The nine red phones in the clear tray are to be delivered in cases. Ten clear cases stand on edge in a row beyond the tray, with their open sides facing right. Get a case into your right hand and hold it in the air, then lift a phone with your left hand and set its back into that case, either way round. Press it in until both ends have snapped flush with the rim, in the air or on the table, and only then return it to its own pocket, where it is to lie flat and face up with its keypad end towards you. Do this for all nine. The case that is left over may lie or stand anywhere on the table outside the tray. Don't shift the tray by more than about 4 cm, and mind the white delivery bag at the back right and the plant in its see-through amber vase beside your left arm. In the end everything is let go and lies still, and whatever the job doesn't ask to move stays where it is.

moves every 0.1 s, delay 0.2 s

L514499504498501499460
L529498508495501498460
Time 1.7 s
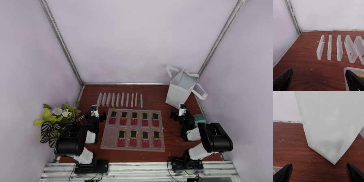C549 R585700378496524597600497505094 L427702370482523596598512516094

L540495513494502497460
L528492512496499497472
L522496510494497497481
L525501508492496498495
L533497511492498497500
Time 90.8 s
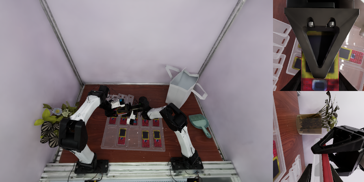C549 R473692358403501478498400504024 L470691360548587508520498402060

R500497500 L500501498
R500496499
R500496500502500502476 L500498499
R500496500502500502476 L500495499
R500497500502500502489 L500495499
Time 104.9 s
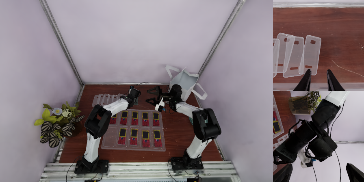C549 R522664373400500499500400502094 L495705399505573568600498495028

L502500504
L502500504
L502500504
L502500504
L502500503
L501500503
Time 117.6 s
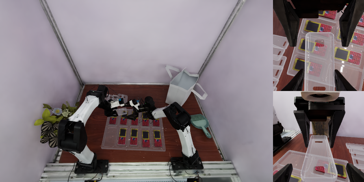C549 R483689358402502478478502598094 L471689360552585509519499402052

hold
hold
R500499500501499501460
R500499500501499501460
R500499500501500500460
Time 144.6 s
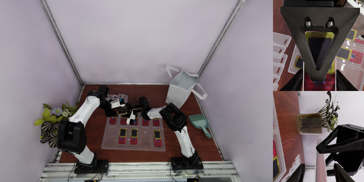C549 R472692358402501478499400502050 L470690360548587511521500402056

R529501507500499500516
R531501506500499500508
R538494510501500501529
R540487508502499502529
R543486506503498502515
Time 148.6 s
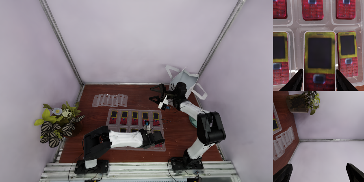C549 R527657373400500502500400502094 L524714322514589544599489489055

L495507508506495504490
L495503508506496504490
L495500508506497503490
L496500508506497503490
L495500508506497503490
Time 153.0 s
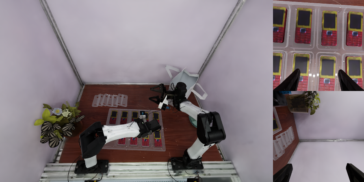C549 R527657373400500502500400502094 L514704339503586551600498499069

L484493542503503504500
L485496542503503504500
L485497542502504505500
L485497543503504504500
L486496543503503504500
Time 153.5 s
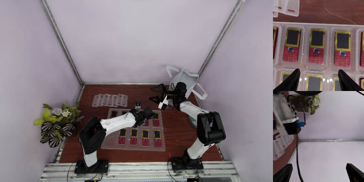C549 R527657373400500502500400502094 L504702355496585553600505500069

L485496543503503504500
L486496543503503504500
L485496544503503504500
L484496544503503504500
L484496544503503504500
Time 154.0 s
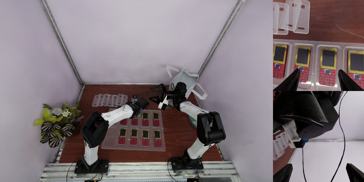C549 R527657373400500502500400502094 L496703371489584554599512501069

L484496544503503504500
L484496544503503504500
L484496545503503504500
L483496545503502505500
L482496545504502505500
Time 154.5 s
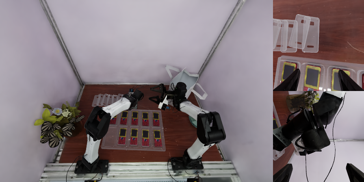C549 R527657373400500502500400502094 L488703387484582554598518502069

L481498543503502506500
L481500539503502506500
L483501536503501506500
L487500526503501505500
L492504516502501504500
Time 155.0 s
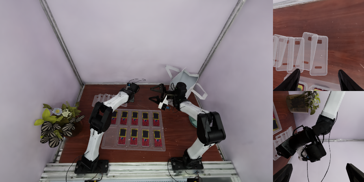C549 R527657373400500502500400502094 L480704403479580556597523503069

L495507508501501504500
L497509506501501503500
L497510506
L498508506
L497509505502500502500
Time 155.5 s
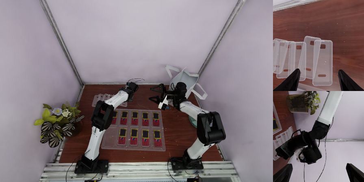C549 R527657373400500502500400502094 L478708407476580555596527502069

L496511504
L496513503
L496512502500500503500
L497508503
L497505503
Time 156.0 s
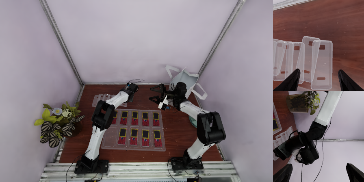C549 R527657373400500502500400502094 L478710408476580555596528502069

L498501503
L498499504
L498499504
L498499504
L498499503
L499500502
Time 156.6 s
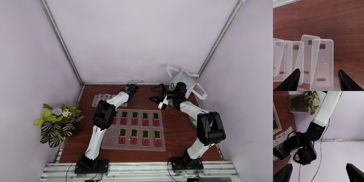C549 R527657373400500502500400502094 L478712408474580554596529501069

L499501501
L498502500
L498502499
L498502499
hold
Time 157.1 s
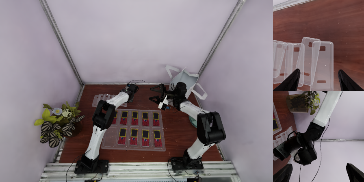C549 R527657373400500502500400502094 L478712409474579556595530502069

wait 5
L501507499499500500500
L501514498497500501500
L501514498497500501500
L501517497497500501500
L501513498497500501500
L501512498
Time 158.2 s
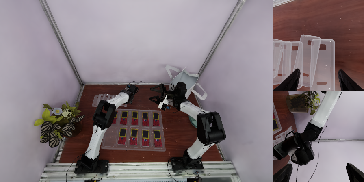C549 R527657373400500502500400502094 L477715408473580554595531501069

L501512498497501501500
L501509499
L501509499
L501509498498500501500
L501510498
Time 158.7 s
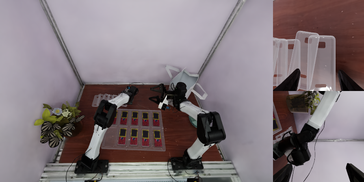C549 R527657373400500502500400502094 L477719407472581552595533500069

L501509498
L501506499
L502503499
L502502499
L501502499
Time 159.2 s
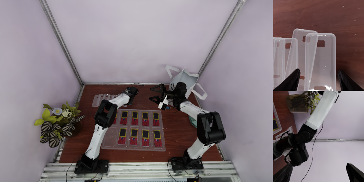C549 R527657373400500502500400502094 L476721407471582550594533500069

L502502499
L501502499
L501502500
L501501500
hold
L502499500
L502498500
L501498500
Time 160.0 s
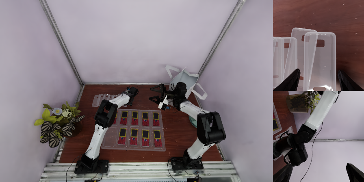C549 R527657373400500502500400502094 L476722407471582550594534499069

hold
L500498501500500500481
L501498500500500500481
L501498500500500500490
hold
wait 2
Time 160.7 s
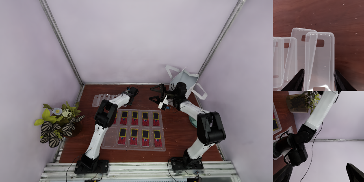C549 R527657373400500502500400502094 L476722407471582550594534499052

L501484502503500498500
L501469503506500496500
L502455504509500495500
L502454504509500495500
L503445503511500494500
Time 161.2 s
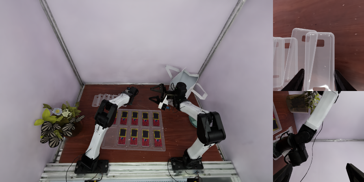C549 R527657373400500502500400502094 L476721407471582550594533500052

L502443501512500493500
L501447499512500493500
R495506501492499500500 L499453491508508494500
R490513502484498500500 L498460485504516494500
R487519502477498500500 L499470477500523494500
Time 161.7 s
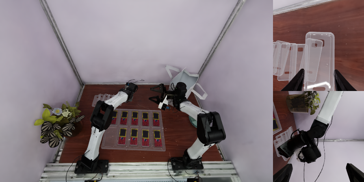C549 R527657373400500502500400502094 L477706408476577559596528502052

R484525503473498500500 L499475476499527494500
R481530502471497500500 L499479476498529494500
R481530502470497500500 L501480475498531494500
R482529502471498500500 L503481474498532493500
R482527502471498499500 L504481472499532493500
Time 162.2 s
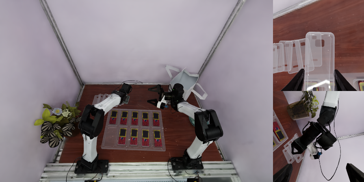C549 R524662372400501499499404528094 L474700398493581558595524478052

R482527500471498499500 L505481470499532493500
R482527500471498499500 L505482469499533493500
R482529499471498498500 L504483467498533494500
R482529499470499498500 L503485464497533494500
R483529498470499498500 L503487462496533494500
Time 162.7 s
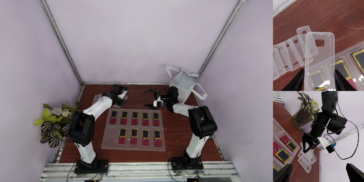C549 R518669371400501495496419558094 L472696388515584551583517447052

R483529497470499498500 L503488459495534494500
R483530496471498498500 L502489458495534494500
R483529495471498497500 L502489456495534494500
R483529494471498497500 L502488455495534493500
R483529493471498497500 L502486454495534493500
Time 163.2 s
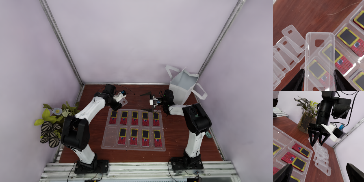C549 R513677368400502492492444582094 L470694378533587537561510422052

R483530493471498497500 L502484455495534492500
R484530492471498496500 L503480457496533491500
R483529491471498496500 L505481468498525491500
R481528490472498496500 L507485477499517492500
R471522490478497497500 L508489484500510493500
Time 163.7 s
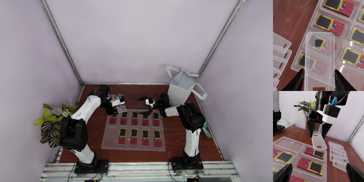C549 R508684365401503488487476596094 L468692365545588515531500405052

R461516490483497498500 L507489490501506493500
R456509492489496499500 L507489493501504493500
R466504498494498500500 L507489494501503493500
R472503500 L506490495501502494500
R477505500498500500500 L504491496501501496500
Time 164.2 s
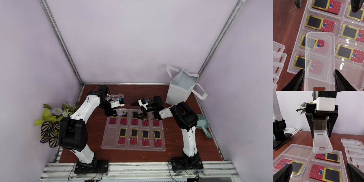C549 R497688360402503481481500598094 L469692361548587508521498402052

R475506499 L502494497
R476507498499499500500 L501498499
R480508499
R483509500498499499500
R484509500
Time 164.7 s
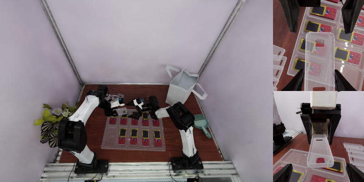C549 R489686358402502479479500598094 L471689360552585509519498402052

R484509500 L499502500
R485510499 L499502500
R485510499
R488511500 L499502500
R490510501
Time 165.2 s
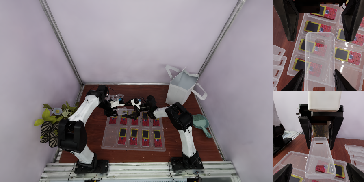C549 R485686358402501478478500598094 L471689360552585509519498402052

R492511501
R493511502
R493510501
R493510501
R494509500
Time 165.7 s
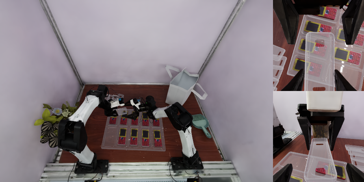C549 R484686358402502479479501598094 L471689360552585509519498402052

R496505500
R498501500
hold
hold
hold
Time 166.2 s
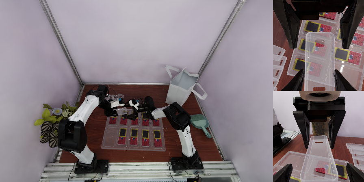C549 R482689358402502479479503598094 L471689360552585509519498402052

hold
R500500500501499501460
R500500500501499501460
R500500500501499501460
R501499500501499501460
R501499500501500501460
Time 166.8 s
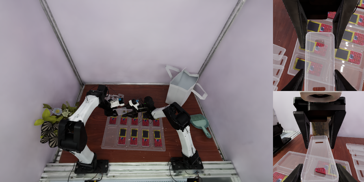C549 R482689358402502478478503598055 L470689360551585509520499402052

R501499500500500500460
R501499500500500500460
L501501499500500499522
L501500499500500499522
L501500500500500499513
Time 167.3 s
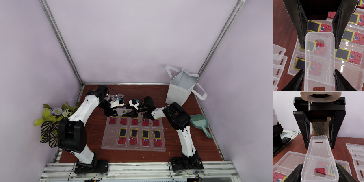C549 R482689358402502478478502598055 L470689360551585509520499402057

L501497502
L501497502
L501497502
R515499504 L501492502
R530499508 L501487502
R540500508500501500490 L501484502
R546496510501503500490 L501483501
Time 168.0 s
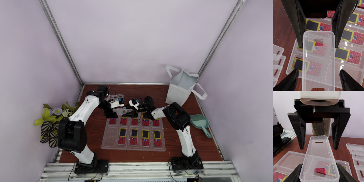C549 R483689358402502478478503598055 L470689360552585508520498402074

R546489507503503501490 L500485499
R542483504504502502490 L500486498
R542481503505503502490 L500490499
R544484503504505501490 L500493499
R543486502503505500490 L500496499
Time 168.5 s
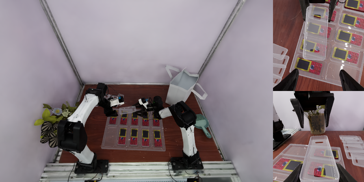C549 R500691364401503485485506599055 L470684361552585509520499402074

R538477504504505501490 L513500494499494500488
R533469506503504501490 L525503489499489500488
R529466506502504501490 L532506485500485500493
R526462505500503500490 L536505485501482500500
R524461504498503500490 L534503491503478500500
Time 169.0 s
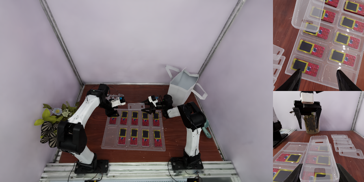C549 R516685368400503494494501600055 L474686357552585508524495403063

R521461504497503499490 L532504496503477500500
R521458503497503500490 L532504497503475500500
R521456503497503500490 L533504498504474500500
R522458501497503500490 L532503498504475500500
R515471500496502500490 L534503498505474499500
